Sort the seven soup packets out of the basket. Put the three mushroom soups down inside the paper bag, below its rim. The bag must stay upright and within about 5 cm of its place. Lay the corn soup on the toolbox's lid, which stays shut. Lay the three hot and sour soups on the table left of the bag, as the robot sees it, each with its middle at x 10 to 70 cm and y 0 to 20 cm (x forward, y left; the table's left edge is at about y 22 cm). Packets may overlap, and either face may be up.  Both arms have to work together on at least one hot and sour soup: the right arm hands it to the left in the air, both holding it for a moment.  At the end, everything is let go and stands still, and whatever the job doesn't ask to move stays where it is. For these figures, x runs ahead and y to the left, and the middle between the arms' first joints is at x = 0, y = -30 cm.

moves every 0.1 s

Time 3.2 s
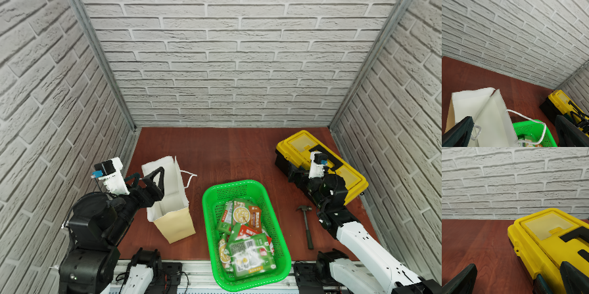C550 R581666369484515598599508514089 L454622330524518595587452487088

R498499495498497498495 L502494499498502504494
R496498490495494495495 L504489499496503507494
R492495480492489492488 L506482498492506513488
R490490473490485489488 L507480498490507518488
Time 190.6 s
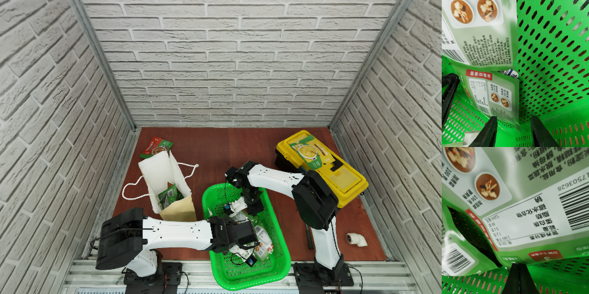C550 R539715336518596478480525595000 L515708313518591538432539438035

R513509491495498494500 L499512507504503505500
R513509491495498494500 L498511507504502505500
R511508491495499495500 L497513507503501505500
R508506492496499496500 L495514506503500505500
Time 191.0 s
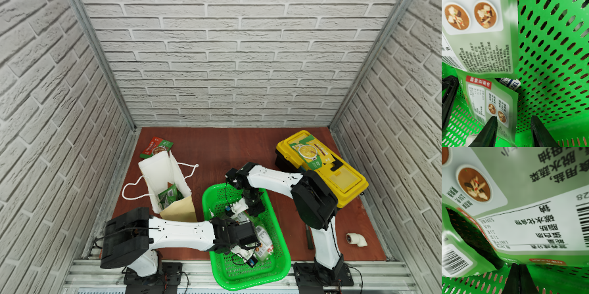C550 R541716335521595478479527594000 L517710313519590538431540440035

R506505493496500497500 L495513506503500505500
R505504494496500497500 L495513506503500505500
R504503495497500498500 L495510506503500505500
R503503496497501498500 L493508506503500505500
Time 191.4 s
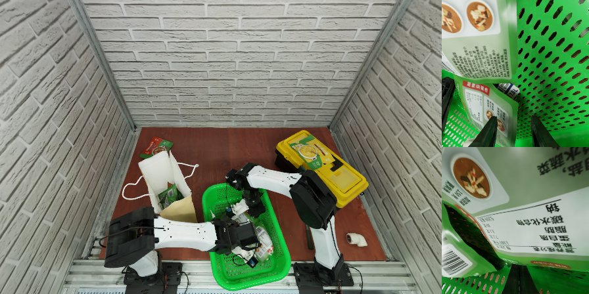C550 R542717335522595476479528593000 L518712314520590538430540441035

R502502496 L492506506503500505500
R502502496 L492506506503500506500
R502502497 L491505505503500506500
R502502497 L491505505502499506500
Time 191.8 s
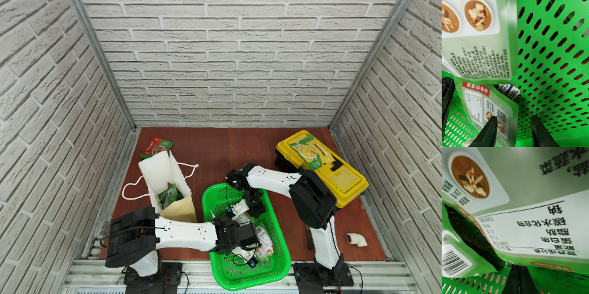C550 R542717334523594476479529593000 L518713314519590539430541441035

R502502497 L492504505502499505500
R502502497 L493503503501499504500
R502501497 L495501502501500503500
R501501497 L497500500
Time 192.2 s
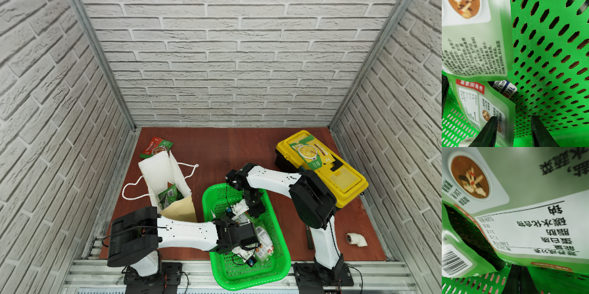C550 R542717334523594476479529593000 L516714315516590541429539442035

R501501497
R501501497
R501502497
R501502497
R501501497
R501501497 L502500501502498499500
R501501497 L504500502505496498500
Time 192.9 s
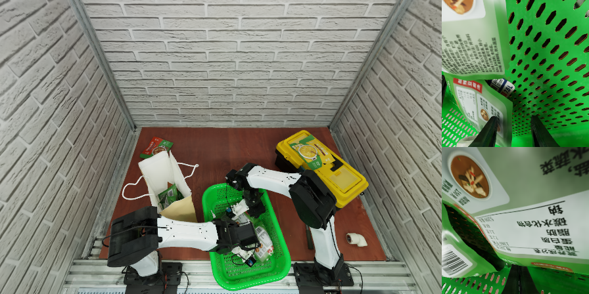C550 R542717334523594476479529593000 L516714315515590542429539442035

R501501497 L507499504509492496500
R501501497 L510498506513489494500
R501501498 L512498506514489493500
R501501498 L513496508512490493500
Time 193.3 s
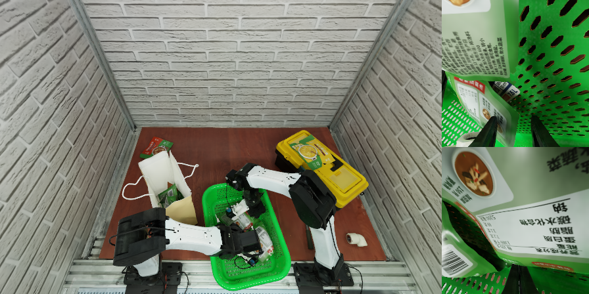C550 R542717334523594475479530593000 L516715316512585551432544441035

R501501498 L513496510508492493495
R500501498 L514495511505495494495
R500501498 L514494511504497494500
L514495509502498495500
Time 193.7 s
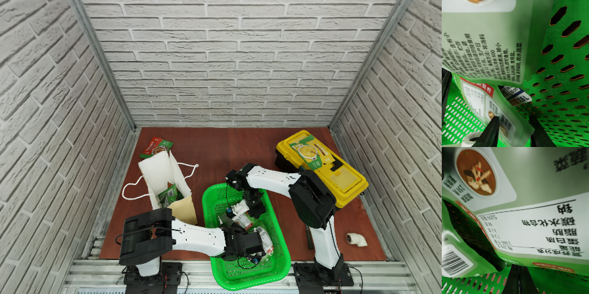C550 R542717334524594475479530593000 L518715319511582556436549441031

L514496510502498495500
L514496511502499496500
L513495509502499496500
L513495508501499495500
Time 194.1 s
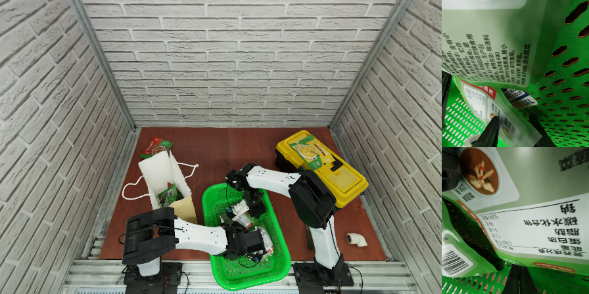C550 R543717334524594475479530593000 L519716320510582556435548441031

L513494508501499494500
R499501499 L513494507501498494500
R499501499 L513494507502498493500
R499501499 L513494507502498493500
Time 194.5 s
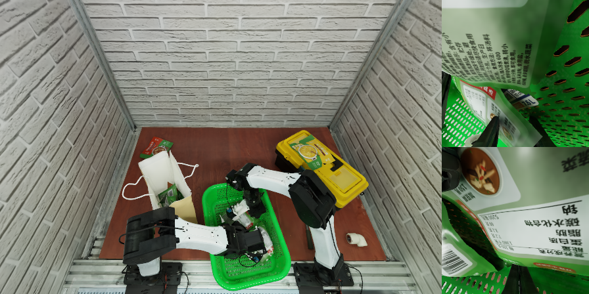C550 R543717334525594475479530593000 L519716320510582556435548441031

R498501498 L512494507501498493500
R498501498 L512494506501498494500
R497501497 L511495505502498494500
R496501497 L510495504502499494500
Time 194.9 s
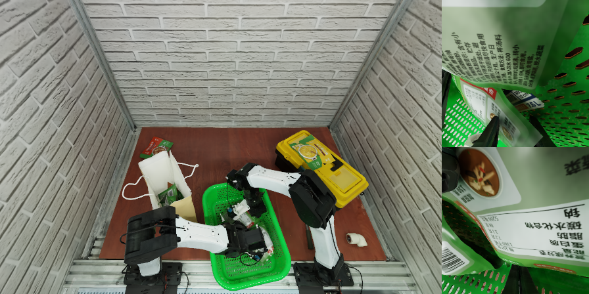C550 R544717335526594476480530593000 L520716321511582556436549441031

R495501496498501503500 L509495503502499495500
R494501495498501503500 L507495503502499495500
R493501495498501503500 L506496502502499496500
R493501495498501504500 L506496502501499496500
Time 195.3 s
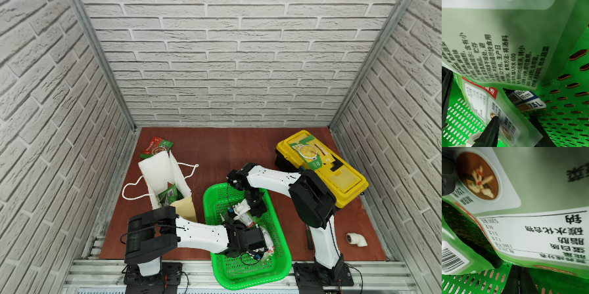C550 R545717335527593476480530593000 L521715321512582556437550441031

R492501495498501504500 L505496502501499497500
R491501495498501504500 L504496502
R491501495498501504500 L504497502
R491501495498501504500 L504497502
R491501495498501504500 L503497502
R491501495498501504500 L503496502
R491501495498501504500 L503497502
R491501495498501504500 L503497501
R491501495498501504500 L503497501
R491501495498501504500 L503497502
R491501495498501504500 L503497502
R496499497499501502500 L503496501501500498494
R501497500500500500500 L503496501501500498494
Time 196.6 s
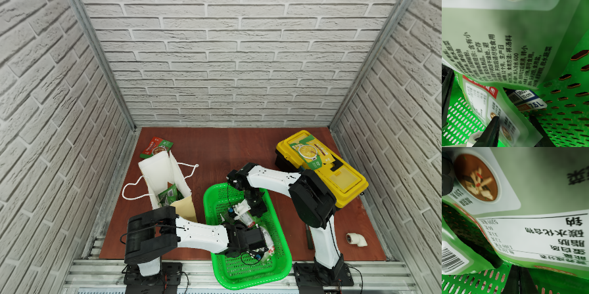C550 R545717335528593476480530593000 L521715321512582556438551440030

R499484502 L503495501501500498489
R496472504 L501495501501500499491
R488463511499504504500 L498494500500500501488
R479458515498507508500 L492497497499500504491
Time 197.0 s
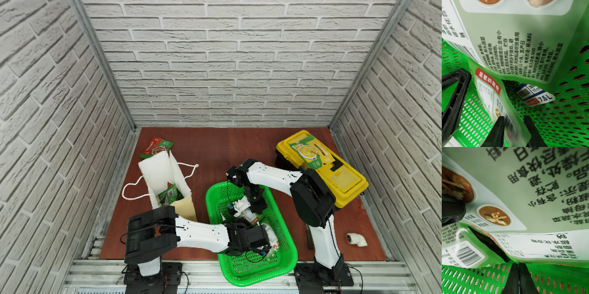C550 R543712337527593476481530593000 L527711324520577561445560442017

R481461518500507507500 L484504492496502508495
R485460519501511510500 L480501485495503512491
R490459518502516512500 L481494482494503513495
R498453511504519515500 L483479480494504514493
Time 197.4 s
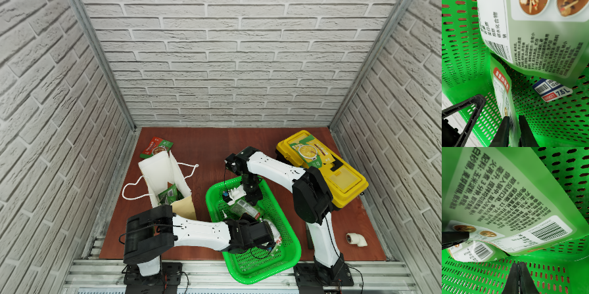C550 R538705343515595473487529595000 L531705326522573564450565443007

R505447504507520517500 L480475477492504517495
R516440492510520520500 L476462478492505517495
R523435486513520522500 L472454478492505517500
R527437484515520523500 L468449478493506518500
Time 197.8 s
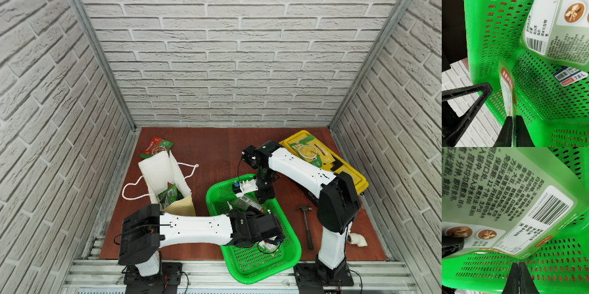C550 R545692339496597475501525597000 L534687326523574564452566442003

R528443487516520523500 L466450478493506519500
R528448486516520522500 L464464477493506521504
R528449485516519522500 L462476478493506521500
R525452485516518520500 L461496478493506522500
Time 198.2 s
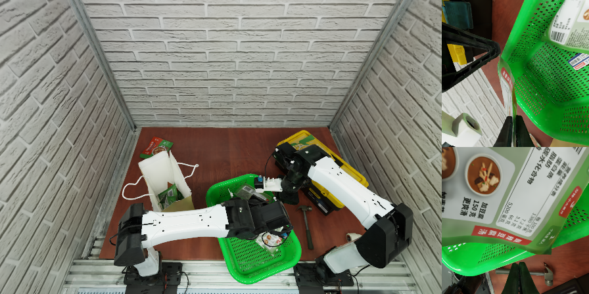C550 R557679332474596489517516597000 L535669326524573564453566442003

R524455483516516518500 L463508479493506521500
R519463485513513515500 L466514479493506520500
R518467485512512513500 L470514480493506518500
R516471487511511512500 L473512480494506516500
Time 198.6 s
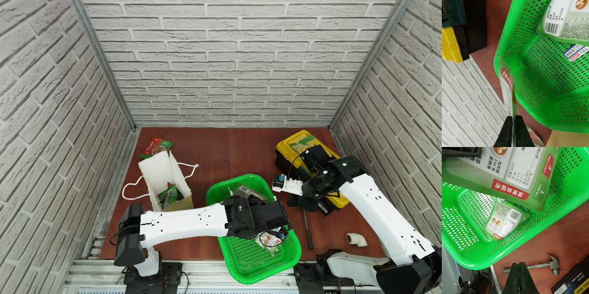C550 R563671327462592502528510596000 L532669326520575563450563441003

R515473488510510511500 L475511481494506515500
R513474489510508509500 L476510483495505514500
R509477491509506507500 L477509488496504513500
R507480492509504506500 L478508493497502512500
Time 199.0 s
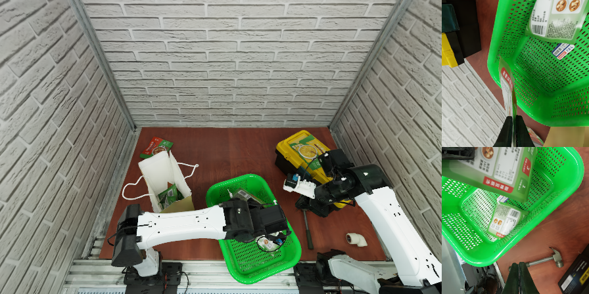C550 R568666323455589510538509592000 L530670322519578559444558441003

R506481493509503505500 L482508496498501510500
R506482494510503505500 L486508498499501508500
R505482494510503505500 L490506499499500506500
R505482494510503504500 L493505499500500504500
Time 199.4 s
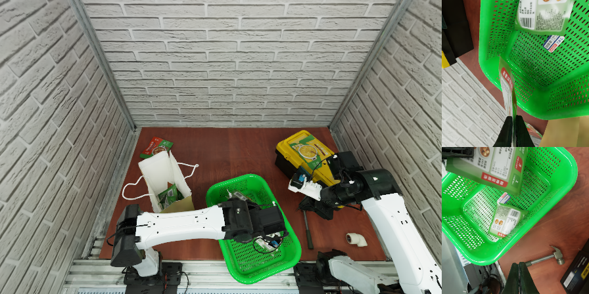C550 R570664322453587514541508591000 L526671321515580558440553441003

R505482494510503504500 L496503500
R504484496509502503500 L499502500
R503486498509501503500
R501487499509500502500
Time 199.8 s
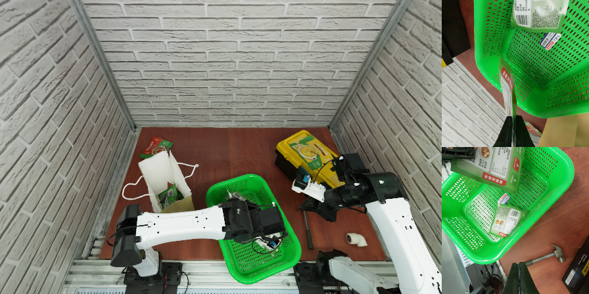C550 R571663321451586516543508590000 L526672321513581557439552441003

R500487499509500502500
R500487499509500501500
R500488499509500501500
R500489500508500501500
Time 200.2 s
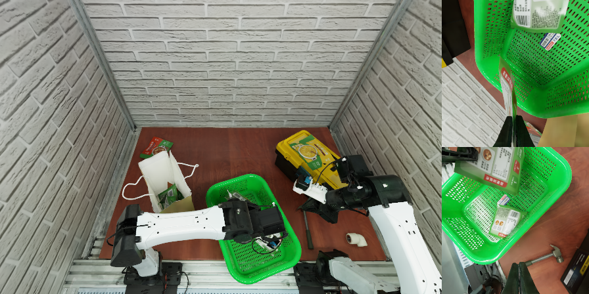C550 R571661320451585519543505590000 L526672320513581557439552441003

R500492502506500501500
R500494504503500500500
R500495505
R500496505
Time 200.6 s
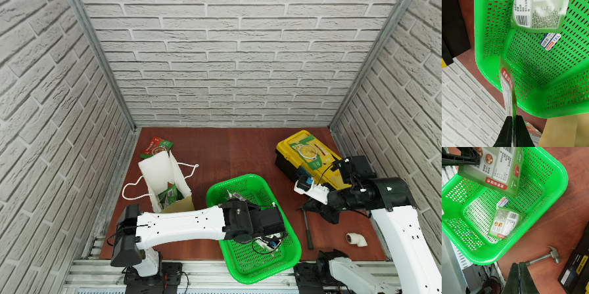C550 R571660320450584521543503590000 L526672320513581558439552441003

R500498503
hold
hold
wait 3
L499497502498498496500
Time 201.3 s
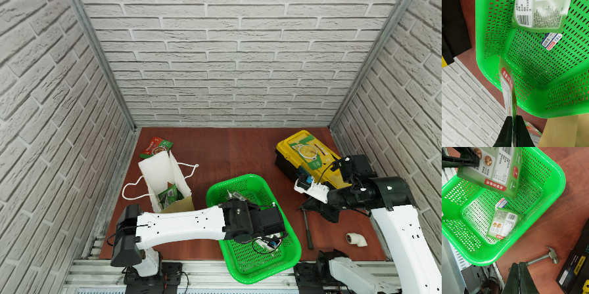C550 R571659321450584522543502590000 L526672321513580558439553441003

L498493503496496493500
L495486505493493487500
L493479505490491481500
L491474507489489477500
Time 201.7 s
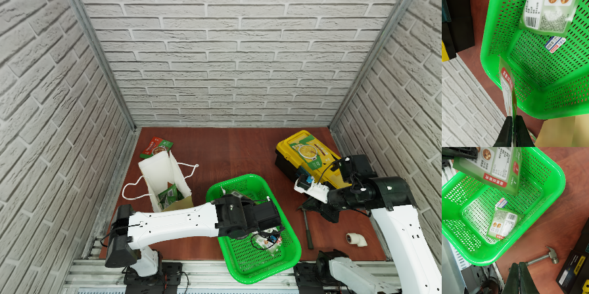C550 R571659321450584522543502590000 L524668322519581556450557435003

L492473505488489475500
L495475503487490474500
L496477503487491474500
L497477503487491474500
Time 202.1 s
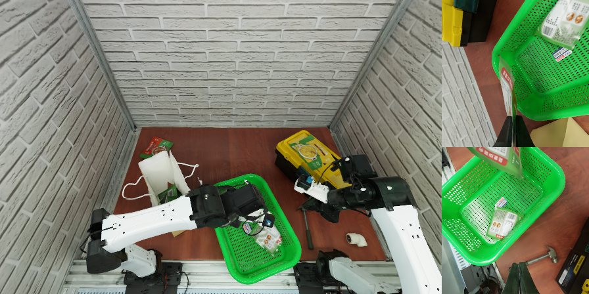C550 R571659321450584522543502590000 L520659325532580552472560425003

L497475503488491473500
L498473502488491472500
L498472503489492472500
L498470503489492471500
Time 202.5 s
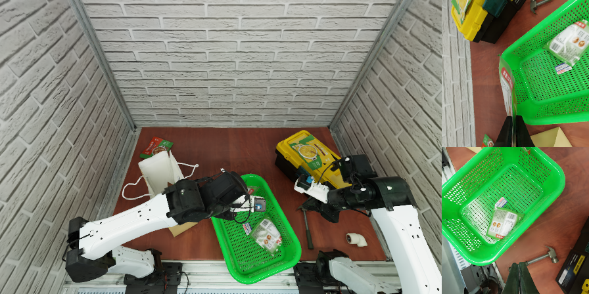C550 R571660321450584522543502590000 L516652326545575549496557418003

L498470504490492471500
L497469505491492470500
L497467505491492470500
R500505502498503500514 L496465506492492470500
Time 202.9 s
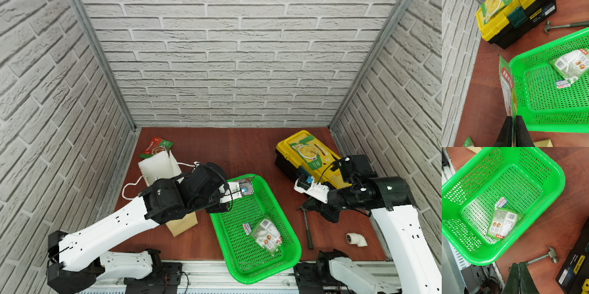C550 R571660321451584522543502590002 L512644329556566550520548415003

R499509503495506499509 L495463507492493469500
R497517507491511497517 L493462508493492469500
R496524509487514495510 L491461509493492469500
R496530511484518494522 L490459509494493470500
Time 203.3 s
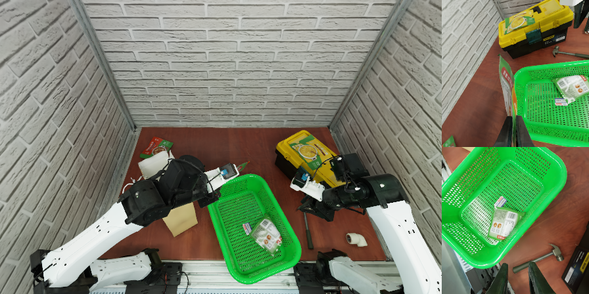C550 R570663322454587519550508586024 L506635332565553555543534416003

R497532512483521493515 L488458510494493470500
R497532512484522493522 L485458510495493470500
R497531512484523493515 L483458510496493470500
R497531512485523493509 L481458511497492471500
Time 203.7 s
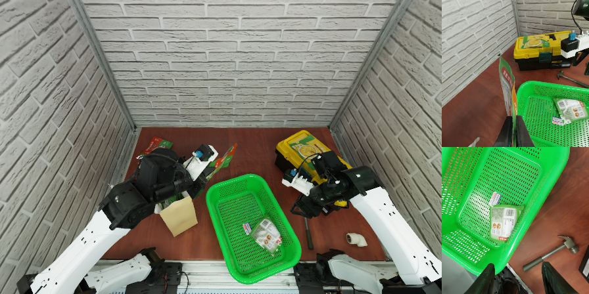C550 R568671325463592511566517573050 L497626337568539562562516423003

R497531511485522493500 L480457512499492471500
R499524507489517494500 L488465508500497478500
R499523506490516494500 L486467510502497479500
R498523505490516494500 L483467512503496480500
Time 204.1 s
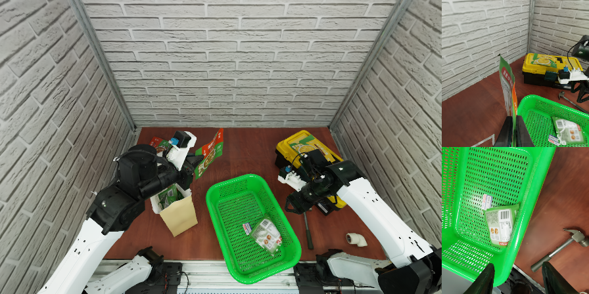C550 R566677328470595506579521558050 L489618342566528570573500431003

R498522503490513495500 L484470511503496482500
R498524503489513494500 L481470511505495483500
R498524503489514494500 L478471513505494483500
R497523502490513494500 L476473514506494485500
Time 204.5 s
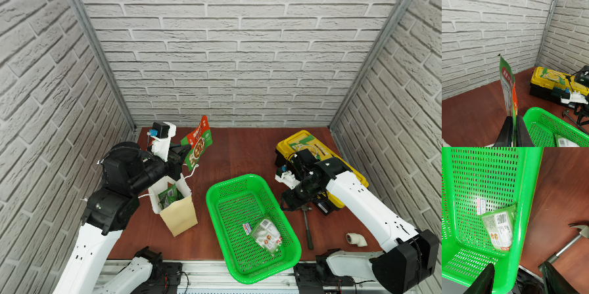C550 R565683330475597500587522545050 L480613347559518578580488442003

R498523502491512495500 L473475515506493486500
R498523500492510495500 L472477514506493487500
R499523499492509495500 L469479514506492488500
R498526497494506496496 L467481513506492489500
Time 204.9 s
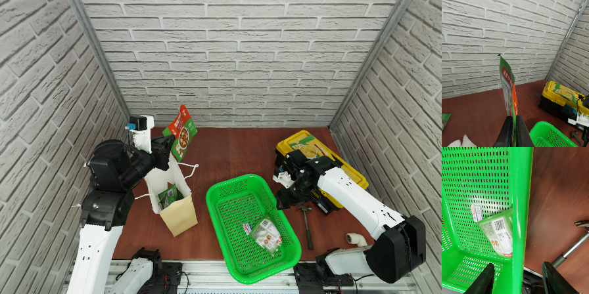C550 R563688332478597496591522534050 L467611354548512587587477455003

R499527495496504497500 L466484512506493490500
R498529494497502498500 L465485512505493490500
R499523496 L478486508505497493500
R498521497 L478488507505497494500
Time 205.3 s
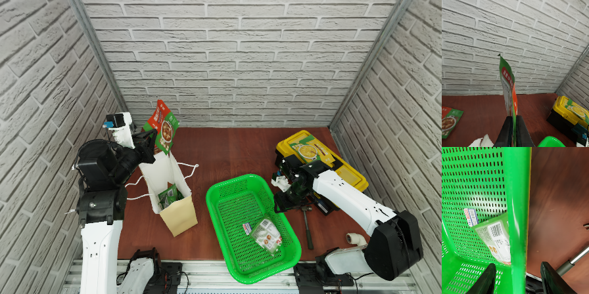C550 R562694331479598494592522531047 L455610358537508593589469467003

R498521497 L474492508504496494500
R498524495 L463495510503493494500
R499522494 L473495509503496495500
R500516495499499498494 L475497508504497495500
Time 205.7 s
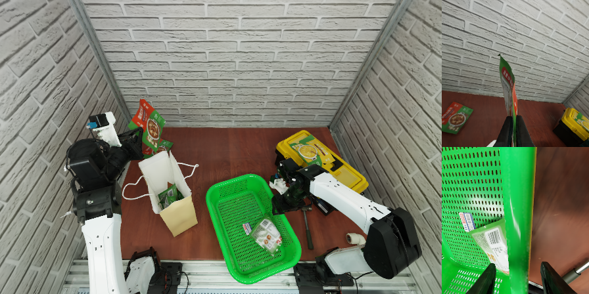C550 R561699331479598494593522531046 L443611361526507596590461479003

R501510496499499498494 L473500507504497495500
R502508496499499498492 L464502508504495495500
R504508494498499498495 L473499507504497497500
R504508494498499498491 L476502508505499497500
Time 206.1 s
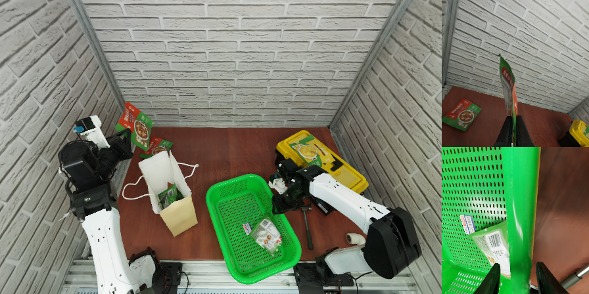C550 R560699332478597496592522531037 L432615363517507598588454488003

R504507493497499498494 L476504508505500498500
R504506494498499498500 L469509509505498497500
R502503496 L476506508505499498500
R502502497499500499494 L481509507505500498500
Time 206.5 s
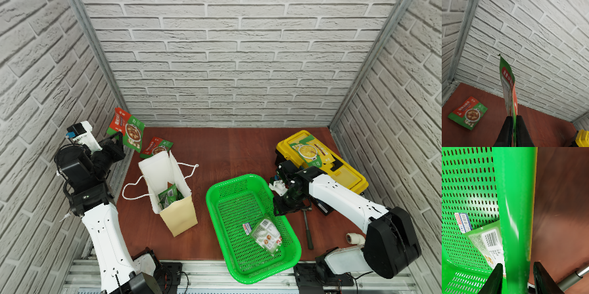C550 R561701330480598494593521531030 L421623366511507599585447494003

R501501498499500499494 L482511507506501499500
R501500499499500499495 L477517508506500499500
L481513507505500499500
R500500499499500500494 L486514506506501499500
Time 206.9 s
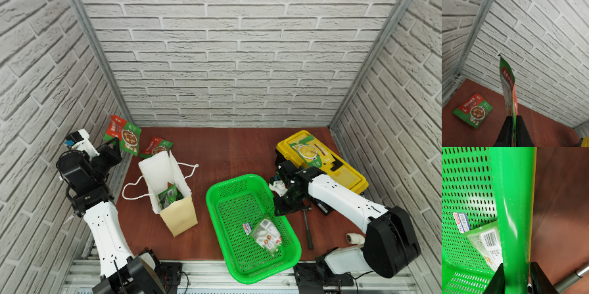C550 R561701330480598494593521531025 L415632368507508599582442498003

R500499499500500500494 L489515506507501499500
R500499499500500500488 L488522506506501498500
R500499499500500500491 L489517506505501499500
R500499500500500500492 L492517504505500498500
